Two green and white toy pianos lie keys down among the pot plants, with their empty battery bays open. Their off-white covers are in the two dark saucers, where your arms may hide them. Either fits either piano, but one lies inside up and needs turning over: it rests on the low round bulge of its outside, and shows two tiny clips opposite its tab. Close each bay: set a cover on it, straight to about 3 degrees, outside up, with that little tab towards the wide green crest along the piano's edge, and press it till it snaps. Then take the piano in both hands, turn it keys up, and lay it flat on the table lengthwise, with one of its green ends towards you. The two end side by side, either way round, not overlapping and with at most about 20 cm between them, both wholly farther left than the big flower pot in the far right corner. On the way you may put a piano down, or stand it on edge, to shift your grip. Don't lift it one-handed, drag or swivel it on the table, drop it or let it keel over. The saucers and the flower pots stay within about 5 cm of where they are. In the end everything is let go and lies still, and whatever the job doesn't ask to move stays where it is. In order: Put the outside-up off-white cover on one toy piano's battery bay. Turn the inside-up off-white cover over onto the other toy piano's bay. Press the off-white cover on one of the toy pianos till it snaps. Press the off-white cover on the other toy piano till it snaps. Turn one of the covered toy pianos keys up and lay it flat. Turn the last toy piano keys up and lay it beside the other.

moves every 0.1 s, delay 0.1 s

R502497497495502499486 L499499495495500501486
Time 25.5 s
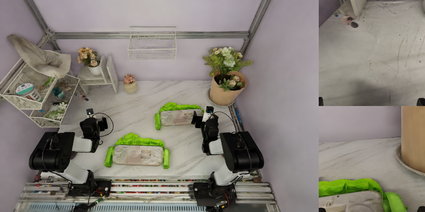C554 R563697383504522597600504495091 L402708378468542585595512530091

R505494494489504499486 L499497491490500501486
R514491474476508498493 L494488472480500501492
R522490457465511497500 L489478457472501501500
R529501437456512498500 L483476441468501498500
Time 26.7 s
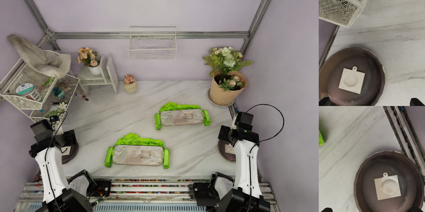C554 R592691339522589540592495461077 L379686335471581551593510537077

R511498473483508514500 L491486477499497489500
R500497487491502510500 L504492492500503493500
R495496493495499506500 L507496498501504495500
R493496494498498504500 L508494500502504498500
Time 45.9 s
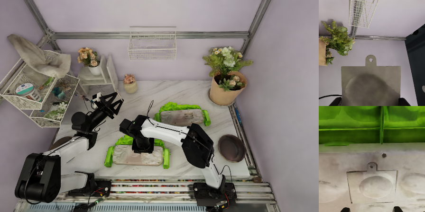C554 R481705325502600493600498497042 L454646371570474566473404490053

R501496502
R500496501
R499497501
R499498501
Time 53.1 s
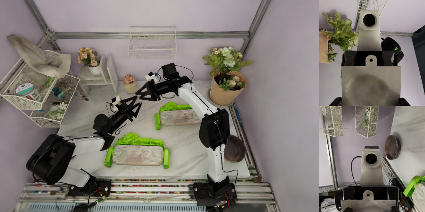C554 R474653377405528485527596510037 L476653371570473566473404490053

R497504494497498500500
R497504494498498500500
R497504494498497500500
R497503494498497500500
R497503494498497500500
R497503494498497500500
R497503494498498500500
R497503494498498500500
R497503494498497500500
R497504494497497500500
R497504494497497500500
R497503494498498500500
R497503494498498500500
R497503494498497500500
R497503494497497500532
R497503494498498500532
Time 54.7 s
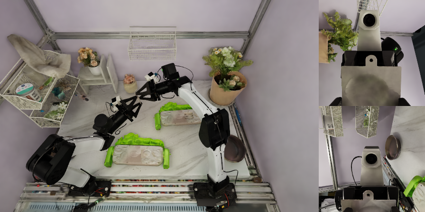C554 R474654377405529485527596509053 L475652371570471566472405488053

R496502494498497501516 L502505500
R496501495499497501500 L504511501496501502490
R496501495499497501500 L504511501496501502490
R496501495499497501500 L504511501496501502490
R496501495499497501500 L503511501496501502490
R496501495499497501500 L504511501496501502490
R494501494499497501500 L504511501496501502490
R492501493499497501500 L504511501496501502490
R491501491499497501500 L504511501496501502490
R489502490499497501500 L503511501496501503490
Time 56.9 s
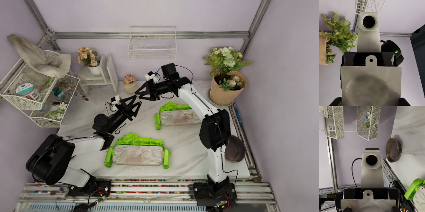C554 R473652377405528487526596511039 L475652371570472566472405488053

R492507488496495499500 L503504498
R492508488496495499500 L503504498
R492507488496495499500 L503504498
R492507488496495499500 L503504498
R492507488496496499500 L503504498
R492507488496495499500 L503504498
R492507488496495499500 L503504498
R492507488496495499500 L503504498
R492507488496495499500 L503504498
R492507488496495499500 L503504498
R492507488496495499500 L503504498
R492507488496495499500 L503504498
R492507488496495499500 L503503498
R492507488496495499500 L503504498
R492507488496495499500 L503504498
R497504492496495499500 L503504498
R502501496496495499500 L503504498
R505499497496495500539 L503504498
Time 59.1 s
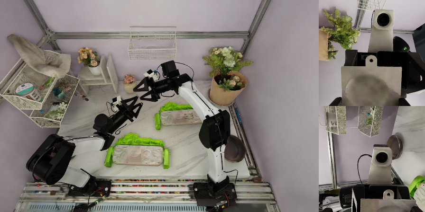C554 R473649375405529485527595514077 L477653370572473564473404490053

R506511504493498500500 L497500502
R502512503493498500500 L496500502
R499513502493499501500 L496500502
R495514501493499501500 L496500502
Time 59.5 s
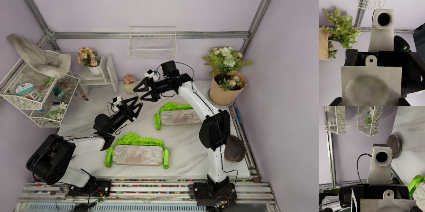C554 R474649375406529485527595514077 L477653370572473564473404490053

R492515500493499500500 L497500502
R492512498494498500500 L498497500
R492511496494498500500 L499495499
R494511495494497500500 L500495498
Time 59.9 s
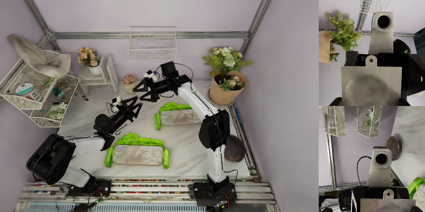C554 R473650376405529486527595514077 L476654371570474566473404491053

R495511495493497500500 L501496498
R496511494493497500500 L501495497
R496511494493497500500 L501495497
R496511494493497500500 L502495497
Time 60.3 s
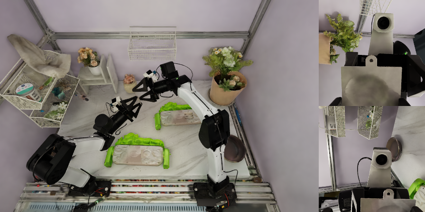C554 R472650376405528487527595514077 L475654371570474567473404491053

R496511494493497500500 L502495496
R497511493493497500500 L502495496
R497511493493497499500 L503495496502502500490
R497510493493496499500 L503494496502502500490
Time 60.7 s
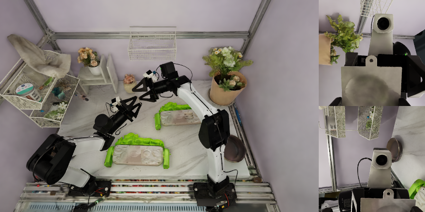C554 R472651377405528487526595514077 L475655371569475568474404491053

R497509493494496499500 L503493496503502499490
R497509493494496499500 L503493496503502499490
R497509493493496500500 L503493496502502499490
R497509493493497500500 L503494496502502499490
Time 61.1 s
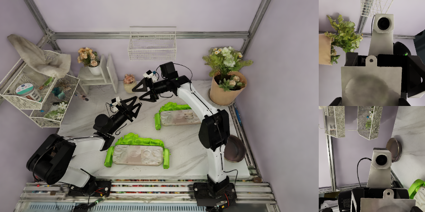C554 R472651377405528487527595514077 L475655371569475567474404491053

R497509493493497500500 L503494496502502500490
R497509494493497500500 L503494496502502499490
R497509493494496500500 L503494496502502499490
R497509493494496500500 L503494496502502499490
R498509493493497500500 L503494496502502499490
R498509493493497500500 L502494496502502499490
R505507497493496500500 L503494496502502499490
R512506501494496500500 L503494496502502499490
R517507503494496500500 L503494496502502499490
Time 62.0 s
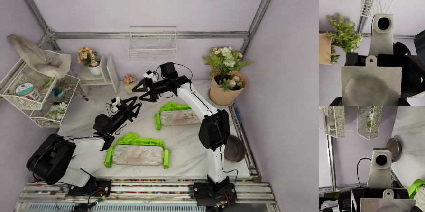C554 R472650376405529486527595514077 L475654371570474567473404491053

R522510506493497500500 L501495497
R521514508493498500510 L500497499
R518516510494499500510 L498497501
R511518510494501500506 L495496504
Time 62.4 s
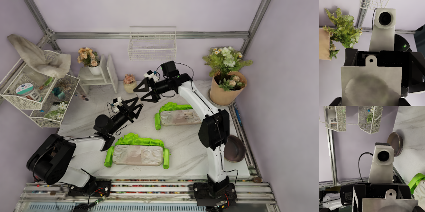C554 R474649374406528482525596515086 L477654369573474564474404491053

R505520510494502499500 L494495504501497499490
R500521509493503499500 L494495504501497499490
R495519506493503498500 L495493503502498498490
R493517503494502498500 L496490501503498498490
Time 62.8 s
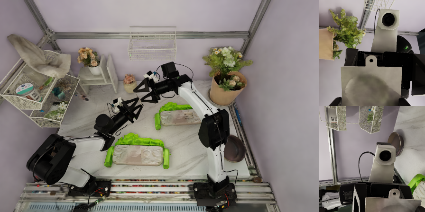C554 R473651375405526482524596515087 L477656371572477566475403494053

R492516500494502497500 L497488499504499498490
R493517498493501497500 L500488497504500498490
R495517497492501496500 L501489496504501498490
R496518496492501496500 L503490495504502498490
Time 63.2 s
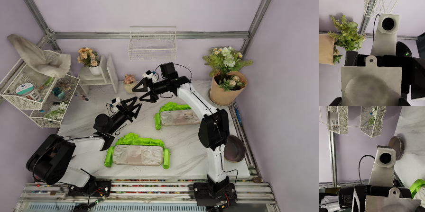C554 R472651376405525484523596517087 L475656372569477568474404493053

R497519496491500496500 L504491494504503499490
R498519495491500496500 L504491494504503499490
R498519495491500496500 L504491494504503499490
R498519495491499496500 L504491493504504499490
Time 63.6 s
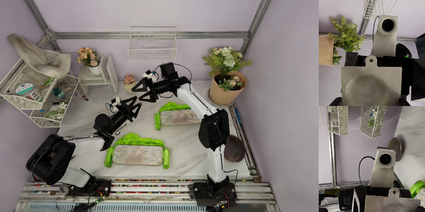C554 R471651376404525485523596517087 L475656372569477569474404493053

R498519495491499496500 L505491493504504499490
R498519495491499496500 L504491493504504499490
R498519495491499496500 L505491493504504499490
R498519495491499496500 L505491493504504499490
R498519495491499496500 L504491493504504499490
R498519495491499496500 L504491493504504499490
R498519495491499496500 L505491493504504499490
R498519495491499496500 L505491493504504499490
R503515499491499496500 L505491493504504499490
R509510503491499496500 L504491494504504499490
R513509505491499496500 L504491494504504499490
R517511509491500496500 L504495496503503500490
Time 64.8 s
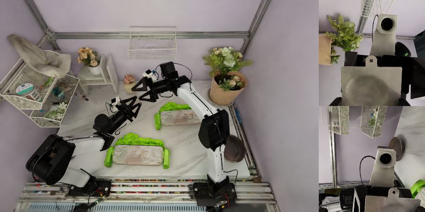C554 R472648375405526484523596517087 L475653371569473567473404489053

R519518512491500496500 L504502498
R521522515491501496500 L503505500
R519523516491502497500 L502506502
R518523517492503497500 L501506503
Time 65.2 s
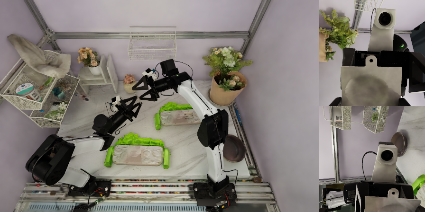C554 R473647374405526480523596516087 L476652369572471564472405488053

R516522518493504497500 L499506504497498501490
R515522518494504497500 L499508504497498501490
R514521519494505497500 L499508504497498501490
R514521519494505497500 L498508504497498501490
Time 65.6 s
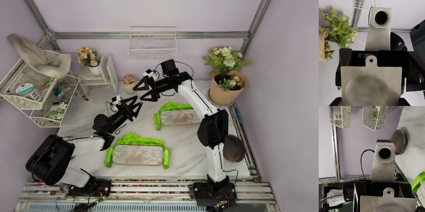C554 R474647374406525479523596515087 L476651369572471563472405488053

R512520517495504496500 L499507503497498501490
R510515514497504497500 L499507503
R508504509500503499500 L499507503
R504493503504502500500 L498507503
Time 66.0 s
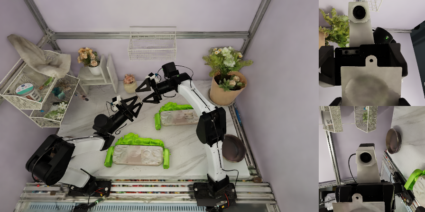C554 R476655378406527479527596506087 L476652370571471564472405488053

R500491500504501501500 L499507502
R500491499504500501500 L499506502
R500491499504500501500 L499505501
R500491499503500501500 L499504501
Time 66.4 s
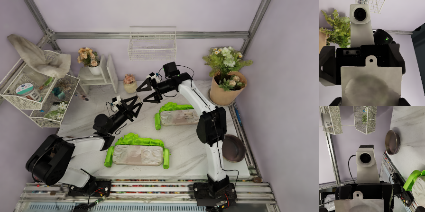C554 R476655378406528480527596506087 L476652370571473565473404490053

R500492499503500501500 L499503500
R501491499 L500502500
R500492499 L500502499
R500494499 L500502499
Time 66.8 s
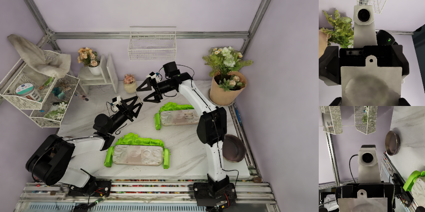C554 R477653378406527481526596508087 L476653370571473565473404490053

R500497500
hold
L500502499
hold
hold
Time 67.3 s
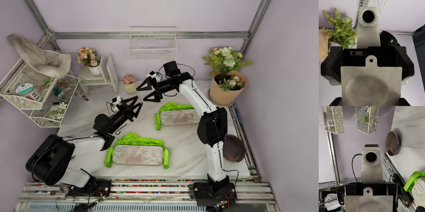C554 R477652378406527481526596509087 L476653370571473565473404490053

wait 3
R499502497
R497502494
R494504492499500499492
R492505491498501499492
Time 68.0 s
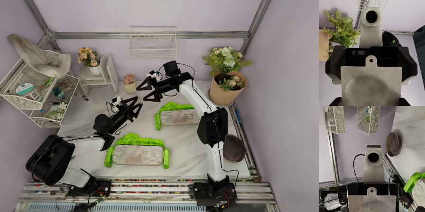C554 R477652378406527481525596510085 L476653370571474565473404490053

R488507491498501499493
R486509491
R488508494498500499495
R491507496
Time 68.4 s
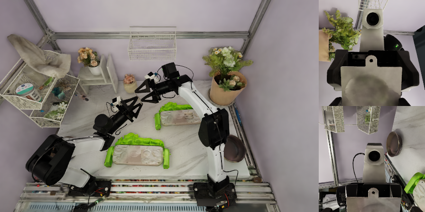C554 R474653375406527482526596511075 L476653370571474565473404490053

R494506497
R496507497497501499500
R497507496496500499500
R497507496496500499500
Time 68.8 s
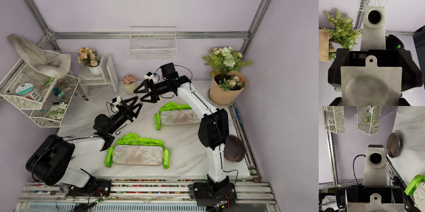C554 R473653376405527482525596512074 L476653370571474565473404490053

R497506496497500499500
R497506496497500499500
R498505496
R499502498
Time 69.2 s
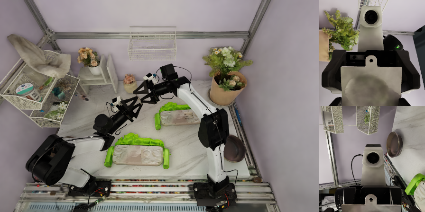C554 R472654375406527482526596509074 L476653370571474565473404490053

hold
hold
hold
hold
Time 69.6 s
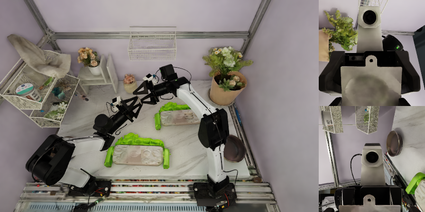C554 R472654375406527482526596509074 L476653370571474565473404490053

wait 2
R500501500500500500490
R501500500500500500490
R501499500500500500490
R501498499500500500495
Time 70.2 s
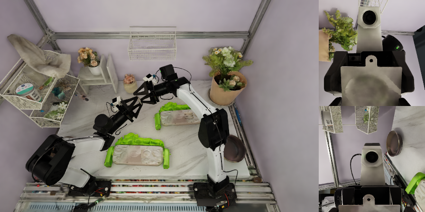C554 R472654375406527482526596509062 L476653370571474565473404490053

R501498500500500500476
R501499500500500500478
R501499500500500500485
R501499500500500500485
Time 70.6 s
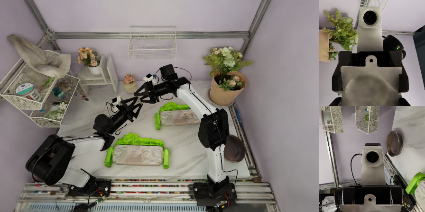C554 R472654375406527482526596509053 L476653370571474565473404490053

R501499500500500500485
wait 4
L499499500501500500525
L499499500501500500525
L500500500501500500518
hold
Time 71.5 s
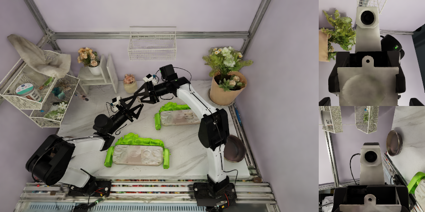C554 R472654374406528481526596508053 L476653370571472565473404489077

L500502500
L500503500
R506497501 L492507493
R513495502 L485510486
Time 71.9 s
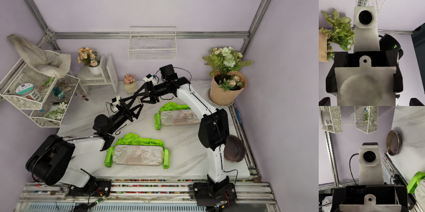C554 R472654374406528481527596508053 L476653369571473565473404489077

R522499503502503495490 L480520483495498510500
R529503504502506490490 L479522483492496518500
R539511506504509484490 L476527477488495529467
R546518506505512479490 L474542473482495538467
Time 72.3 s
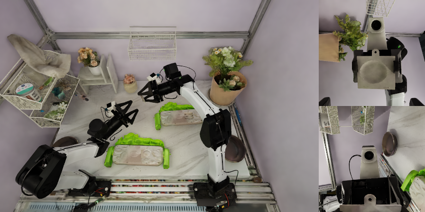C554 R480654376407534487533594510053 L468656363570482569484402491062

R551524508506513475490 L470558467475496546482
R555528508506513473490 L468567464469498550500
R556533508504512472490 L465566459466501552500
R556537508503511471490 L459559451466503554500
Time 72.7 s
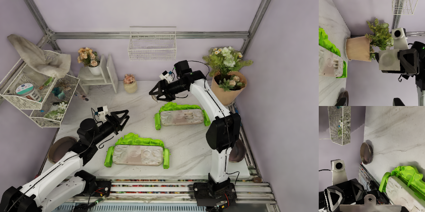C554 R496657379416554503554583512053 L461664355568518571520402506044

R556540508502509470490 L456556444465508554500
R556541507501508470490 L454555439464512554500
R556541507500507470490 L453553437463516551500
R556539507500506470490 L455548436464519547500
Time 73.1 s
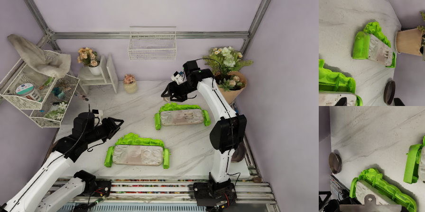C554 R512665382434574513575565510053 L451672344553562557561425525044

R555539506499505469490 L459544441464521542500
R554539506498504469490 L462535444466523537500
R552540507497503469490 L464527450468525532500
R552542508496502469490 L465523453469526529500
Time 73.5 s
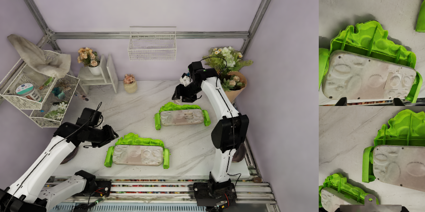C554 R525671384454587518589545508053 L444684333534590525587459529044

R549546510494501469490 L468522457469527524500
R548550511492501469490 L471521460468527521500
R538552513491501472490 L476524464467524517500
R530552513492500475490 L480524467467521515500
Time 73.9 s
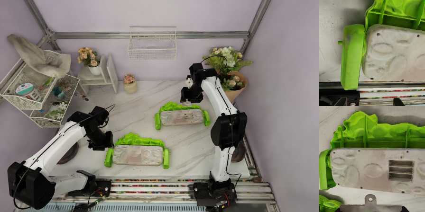C554 R538680387480596518598519508053 L437694325515598490598487512044

R520549507491500481490 L484520469473515511500
R513547501491499486490 L485517467477511509500
R508537498492500491490 L487506471484506507500
R504531497493500494490 L490499477488504505500
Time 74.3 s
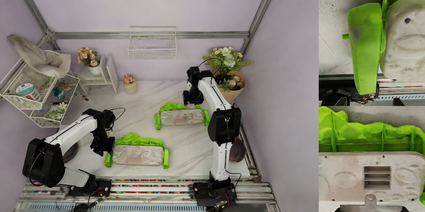C554 R544689390495599514600504508053 L434703320503594467600497499044

R502525498494500496490 L493494483492502504500
R501524497494500496490 L493494483492501504500
R500524496494500496490 L493494483492500504500
R500524496493500497490 L493494483492500504500
